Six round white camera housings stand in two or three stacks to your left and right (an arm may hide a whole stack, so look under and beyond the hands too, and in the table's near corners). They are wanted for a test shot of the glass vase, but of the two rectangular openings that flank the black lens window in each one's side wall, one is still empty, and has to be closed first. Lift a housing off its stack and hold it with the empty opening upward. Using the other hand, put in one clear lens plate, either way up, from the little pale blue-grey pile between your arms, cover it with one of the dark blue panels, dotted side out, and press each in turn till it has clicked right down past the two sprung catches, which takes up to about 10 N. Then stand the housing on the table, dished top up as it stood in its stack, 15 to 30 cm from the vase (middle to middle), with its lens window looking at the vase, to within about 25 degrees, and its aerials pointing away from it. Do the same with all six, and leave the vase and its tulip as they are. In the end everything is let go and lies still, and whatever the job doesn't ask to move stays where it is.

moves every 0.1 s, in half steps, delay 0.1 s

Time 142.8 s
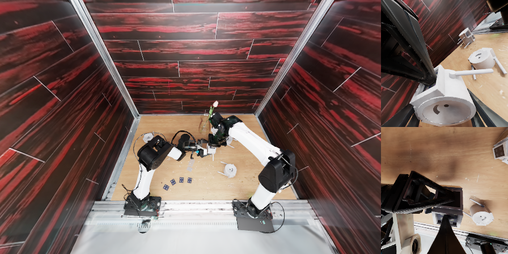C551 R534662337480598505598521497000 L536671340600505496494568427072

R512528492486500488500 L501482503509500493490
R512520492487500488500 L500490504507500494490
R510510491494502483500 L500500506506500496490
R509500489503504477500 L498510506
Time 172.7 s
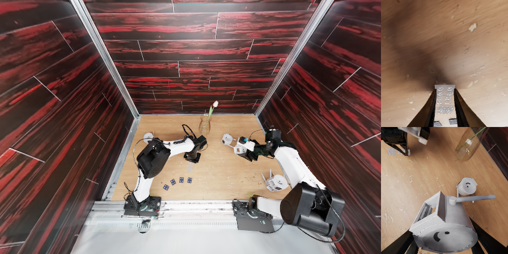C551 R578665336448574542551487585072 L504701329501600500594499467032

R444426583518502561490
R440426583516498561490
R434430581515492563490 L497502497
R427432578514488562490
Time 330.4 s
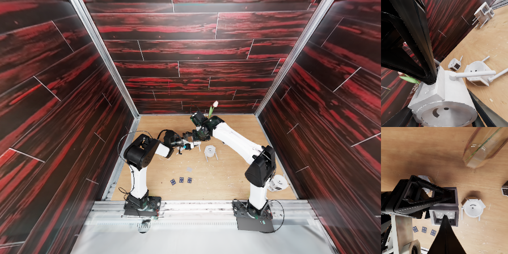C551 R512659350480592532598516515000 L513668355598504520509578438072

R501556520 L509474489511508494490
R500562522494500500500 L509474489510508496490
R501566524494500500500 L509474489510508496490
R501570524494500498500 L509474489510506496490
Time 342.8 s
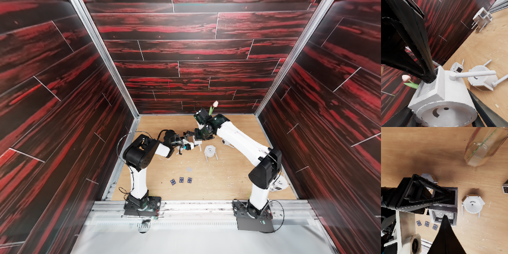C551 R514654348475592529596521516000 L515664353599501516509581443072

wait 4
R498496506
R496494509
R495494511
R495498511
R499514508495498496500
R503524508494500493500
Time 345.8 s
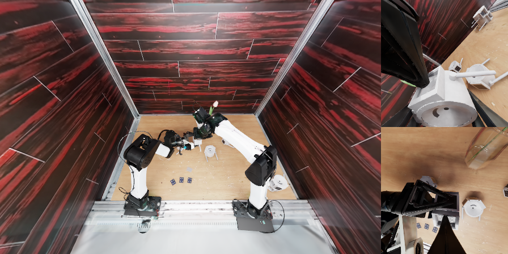C551 R513656351475592529596521517000 L514666353598502517509580440072

R504504502 L502488496505502498490
R504504502 L501488498505502498490
R502516505 L501488498505502498490
R501528509500502496500 L501488498505502498490
R500542515500504496500 L502490496505502498490
R501554520499504493500 L502490496
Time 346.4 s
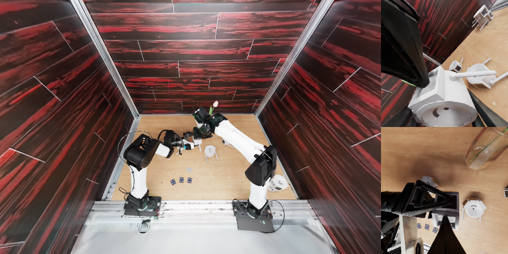C551 R512656352474592530596521517000 L514666354598502519510580440072

R504556517497504492500 L503490493505504498490
R503558519497504492500 L506490492505506498490
R501554518499504493500 L509484489508508497490
R501556520499504493500 L510482487508508497490
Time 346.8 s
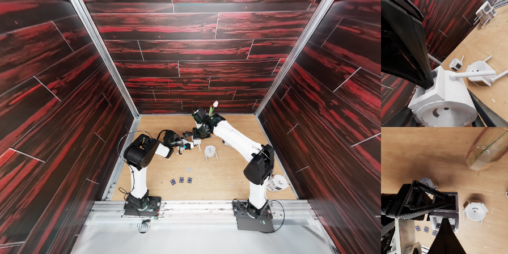C551 R511658353475592530596521517000 L513667355598503521511579439072

R500558522499504493500 L510480487508508497490
R500558522499504493500 L511478485510510497490
R497558523500504496500 L512474486510510496490
R495558524 L513470484513510495490
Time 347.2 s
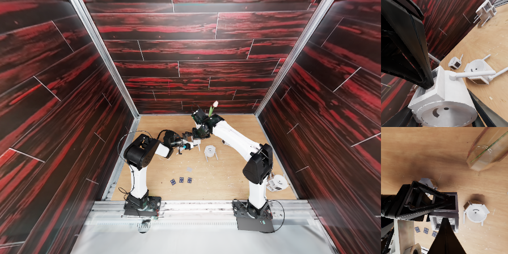C551 R511660354475592529596521517000 L512669356597505522510577437072

R495558524 L514466482516512493490
R495556522 L516464481516512493490
R496552520 L517460479516514493490
R497550518 L517458479518514492490
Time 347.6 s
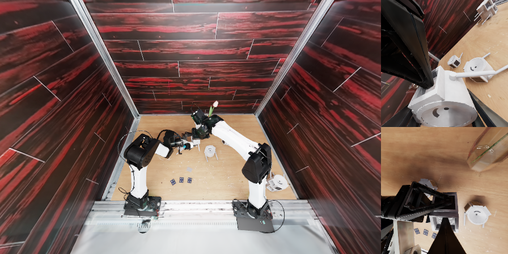C551 R510661354475592530596521517000 L512670356597506523510576436072

R497550518 L518458477518514492490
R497548518 L518456477518514492490
R497548518 L518456477518514492490
R498548516 L518456477518514492490
R498548516 L518456477518514492490
R498548516 L518456477518514492490
R498548516 L518456477518514492490
R500530511 L518456477518516492490
R500512504 L518456477518514492490
R501496498 L518456477518516492490
R503480493 L518456477518516492490
R506468479501506487500 L518460477516514493490
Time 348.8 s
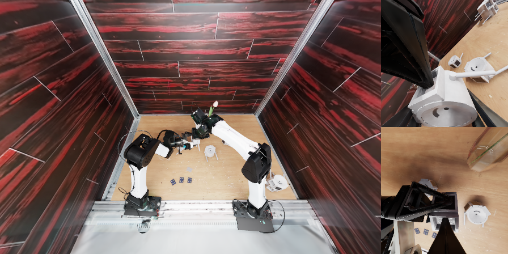C551 R510660354476593529597520516000 L512669356597504523511578438072

R511458468503508477500 L517468479513514495490
R513450462505510472500 L513476484508510497490
R513446458506510470500 L507490492
R509432452505500478500 L502506501495500502490
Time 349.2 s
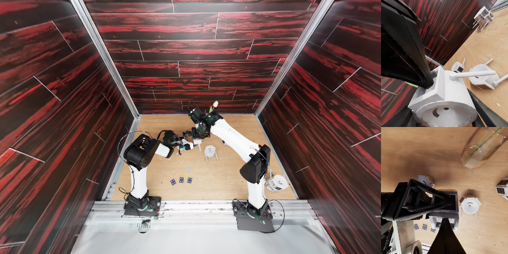C551 R512653350488595530599508513000 L514662353599498515510583446072

R507418445503488486500 L499522508489496506490
R496416429502476494500 L494534515484492507490
R491422412504466500500 L492540520482488508490
R488438398500462500500 L490538524482486508490
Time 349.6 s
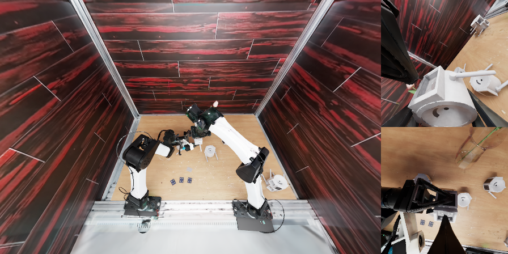C551 R512645345492594532598502519000 L516660350599497510508585448072

R485446384497460501500 L491534522484486507490
R481450382497460503500 L492530519487488505490
R480462386495460502500 L492522514492492503490
R478482385492460499540 L493518508495494502490
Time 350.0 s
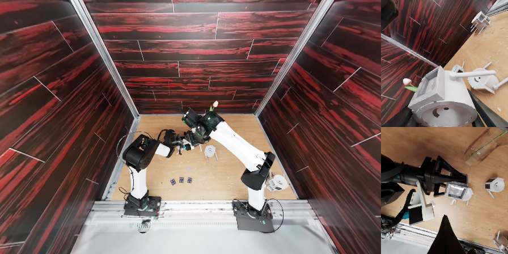C551 R509642332490595530593499536000 L515662352599500514508582444072

R478496385489458495540 L494514504
R482498396488464497534 L496508500
R482504402486462497510
R485512405485462494505
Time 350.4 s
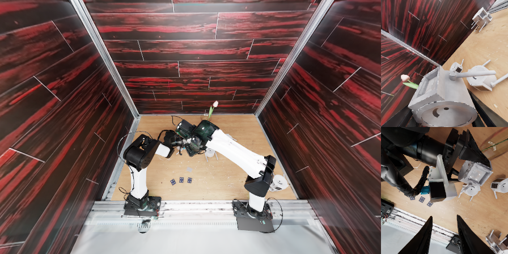C551 R505647321492597523585494552049 L515664353599501516509581442072

R489506416486468497500
R488518419486466497500
R489530422487464499500
R489534426487464501500
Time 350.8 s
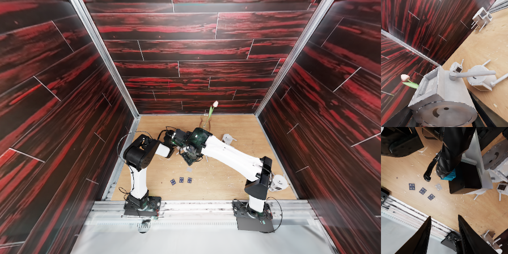C551 R503655313497599517576491564049 L515665353599501516509581442072

R486536429488462504500
R480532438490460509500
R482532443492460510500
R483538448490460509500
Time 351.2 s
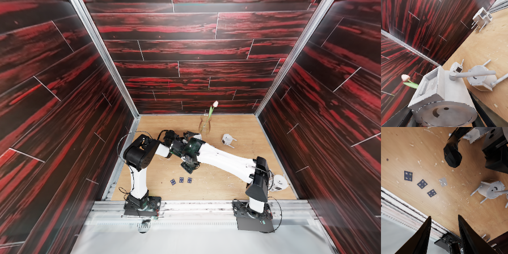C551 R503667307501599511564491576049 L515664353599501516509581443072

R481542451490458509500
R480540455490460509500
R481548458488458508500
R480556459487456505500
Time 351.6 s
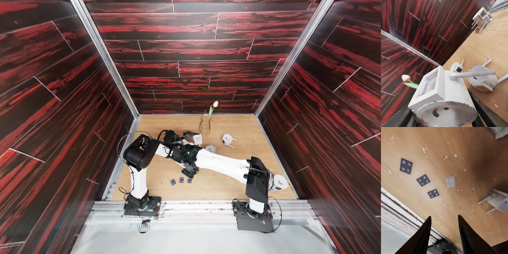C551 R502677304501600509551492586049 L515664353599500516509582443072

R484562461486458503500
R485562462487462501500
R487550464486466503500
R487538464488470504500
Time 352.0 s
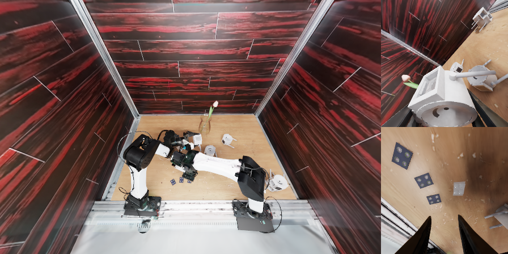C551 R502689303502600505536494593049 L515664353599500516509582443072

R486528466488474504500
R490520466488478504500
R493516465488482504500
R495512464488486504500
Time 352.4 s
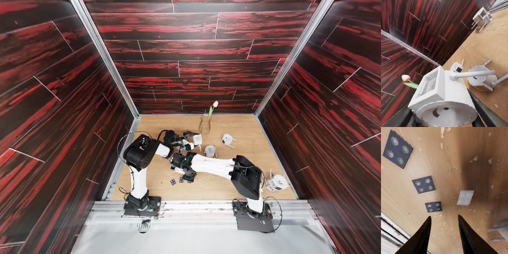C551 R501694303502600505528495596049 L515664353599500516509582443072

R497512464488490502500
R497512464488492502500
R499512465488494502500
R499510465488494502500
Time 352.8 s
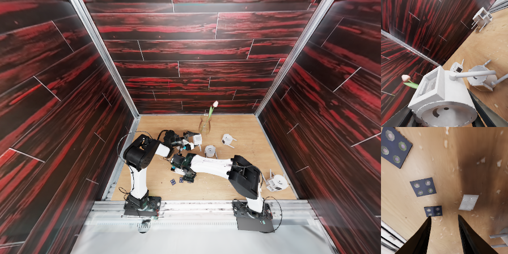C551 R501697303502600504526495596049 L515664353599500516509582443072

R497502464488494502500
R497498464490494503500
R499494465488494502500
R499494465488494502500
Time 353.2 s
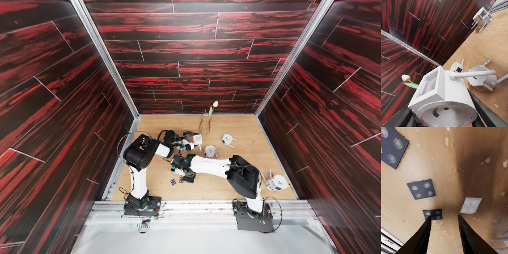C551 R500699303501600504526495597049 L515664353599500516509582443072

R499492465488494502500
R499492465488494502500
R500492468491496501500
R502492475494496500500
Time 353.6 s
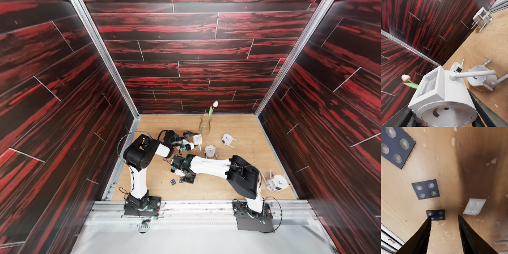C551 R500699301501600501524498597049 L515664353599500516509582443072

R503490486
R504490495
R502490501
R501488503
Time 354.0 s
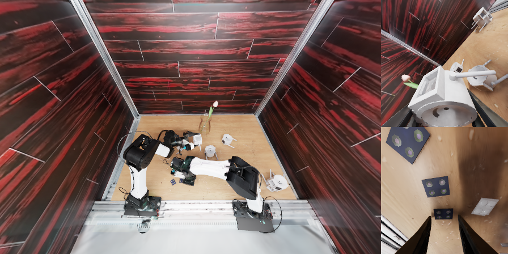C551 R501699298502600499523501597049 L515664353599500516509582443072

R498488504
R498492504
R498496504
hold
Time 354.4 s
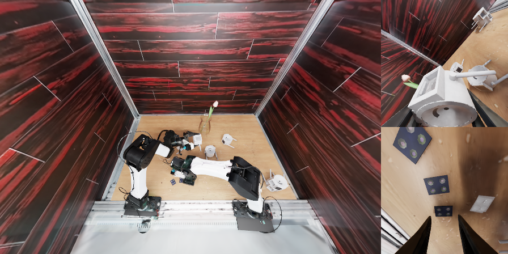C551 R500697298501600500523500597049 L515664353599500516509582443072

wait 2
R498506499
R497510497
R496516498
R496522498
R496522498
R496522500
R496522500
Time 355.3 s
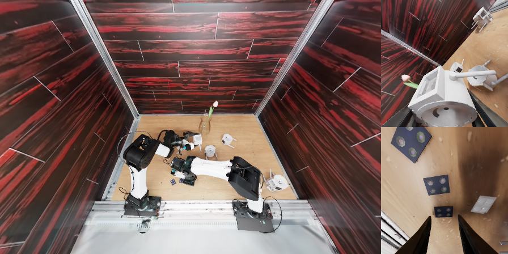C551 R501698298501600500523500597049 L515664353599500516509582443072

R494520500
R496520498
R496520498
R498520499
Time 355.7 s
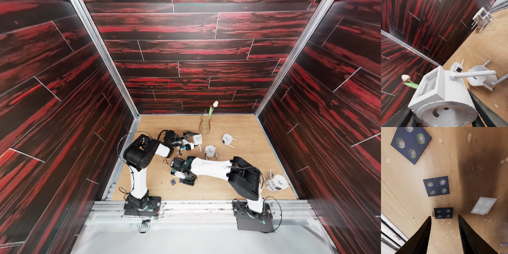C551 R500699298500600500523500597049 L515664353599500516509582443072

R498518499
R498518499
R499518497
R501516498
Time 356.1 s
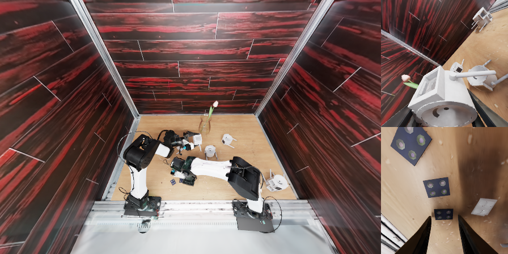C551 R500700298500600500522500597049 L515664353599500516509581443072

R502512501
R501504503
hold
hold
R501502503500500500476
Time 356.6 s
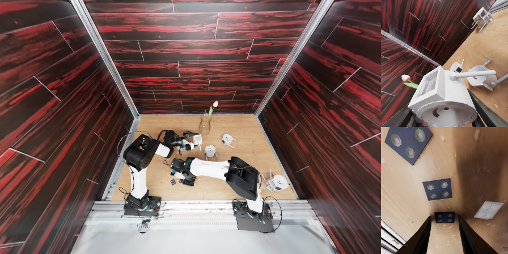C551 R500701298500600500522500597049 L515664353599500516509581443072

R501502503500500500476
R502502501500500500487
R501502503500500500493
R502502501500500500493
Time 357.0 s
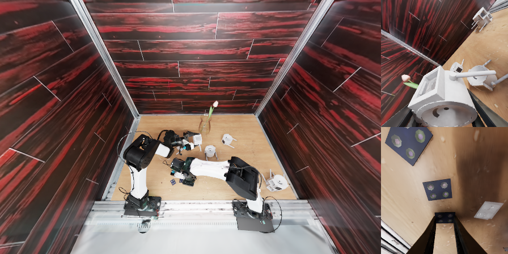C551 R500701298500600500522500597032 L515664353599500516509581443072

R502502501500500500493
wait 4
R500468500502508501490
R502432501503514503490
R503392503506530507490
R501354507510540513504
R503326514515550517500
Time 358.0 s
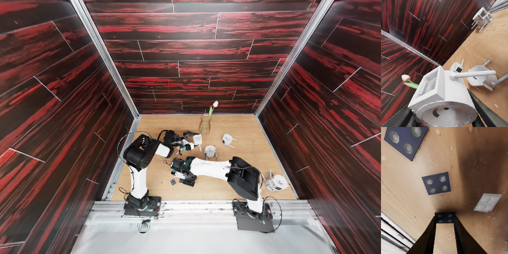C551 R501694298501600500532500595032 L515664353599500516509581443072

R513324516515554517490
R529336518512556513490
R542346519511556511490
R554352531510558508504
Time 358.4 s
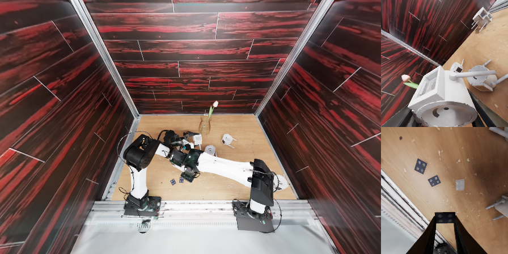C551 R501671300493599507554498584032 L515664353599500516509581443072

R559352541511558509500
R564360554513558512490
R569368563513556512490
R565390568513552512490
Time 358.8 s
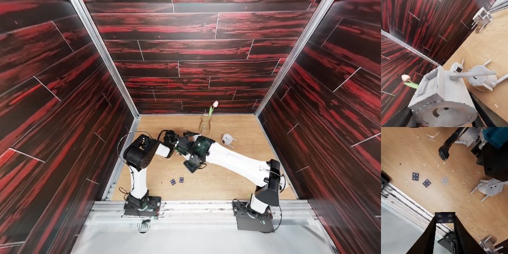C551 R507654309491599514575497566032 L515664353599500516509581443072

R556406570514546512504
R545428559513536512500
R532446565511534509490
R519460575511536509490
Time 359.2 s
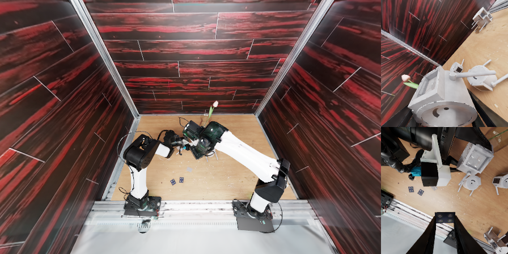C551 R514643320490597521588499548032 L515664353599500516509581443072

R512470581511534509504
R505488584510536508500
R497498585508536506490
R492500583508536506490
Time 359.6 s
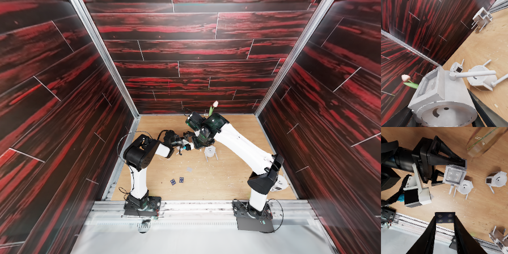C551 R514644333491597525595500532032 L515664353599500516509581443072

R496494557508526506504
R502500542508524506500
R503500536510522506490
R499506539510522506490
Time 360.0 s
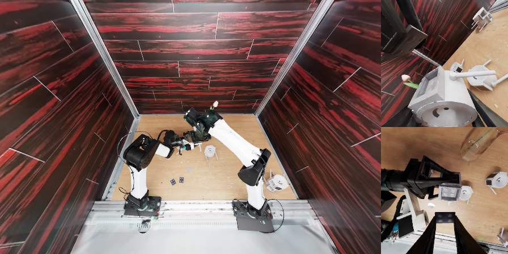C551 R513647340493596527598501521032 L515664353599500516509581443072

R499512539510522506504
R500512537509518504500
R501508530509514504490
R501504529509510504490
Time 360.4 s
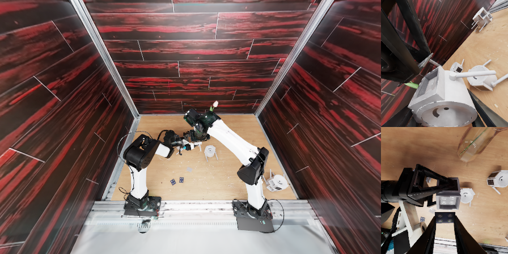C551 R512651344494596528599502514032 L515664353599500516509581443072

R504504523507508503504
R504502523507506503500
R504500523507504503490
R504498521507504503490
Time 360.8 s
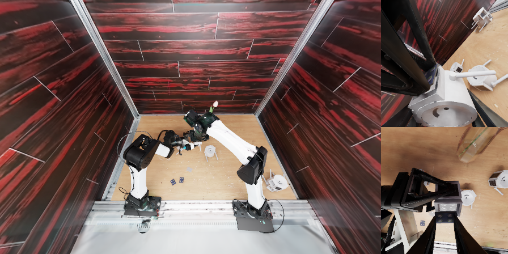C551 R512654345494596529599502512032 L515664353599500516509581443072

R503494519507504503504
R503490514507502503500
R504488512506502502490
R504486512506502502490
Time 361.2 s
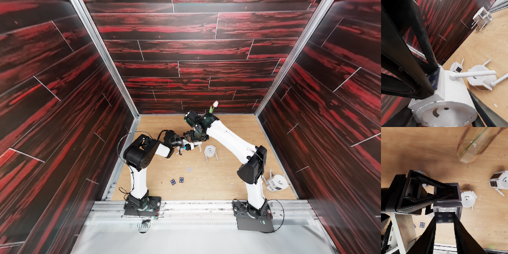C551 R512655346494596529599502511032 L515665353599501517509581442072

R504484512506502502504
R504484512506502502500
R502484512506502502490 L500496500
R502484512506502502490
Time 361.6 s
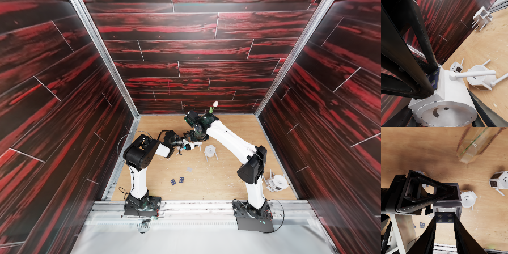C551 R513655347494595529599503511032 L515665353599501517509581442072

R499486508506502502504
R497492501
R498496499503500499490
R499496497
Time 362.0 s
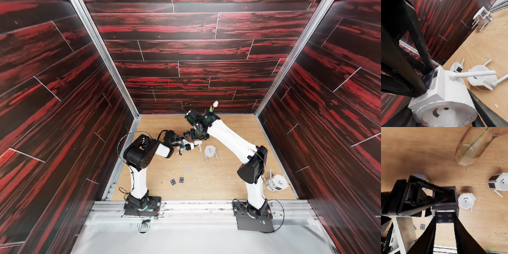C551 R513653348494595531599503510032 L515664353599500517509582443072

R499498497500498500504
R499498497
R499498497500500500490
R497498497
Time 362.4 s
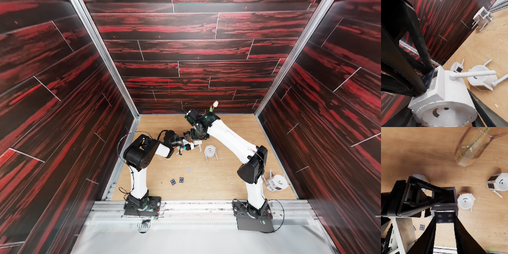C551 R513653348494595532599503510032 L515664353599500517509582443072

R499498497500500500504
hold
R501500498500500500490
hold
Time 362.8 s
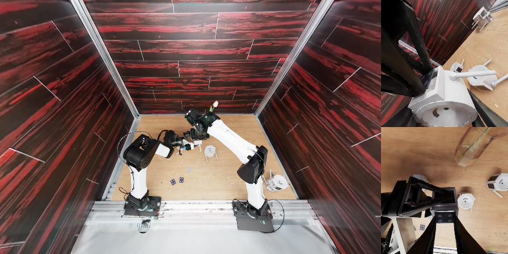C551 R513653348494595532599503510032 L515664353599500517509582443072

R502500496500500500504
R502502494
R502502494500500500490
R502502494
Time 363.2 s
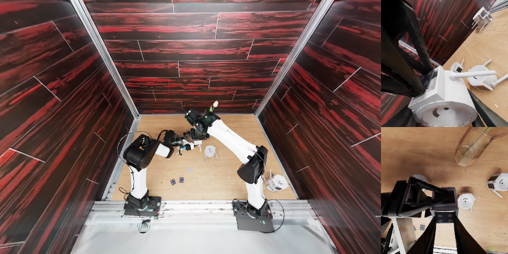C551 R513654348495595531599502510032 L515664353599500516509582443072

R502498496500500500504
R502496496
R500496496500500500490
R502496496
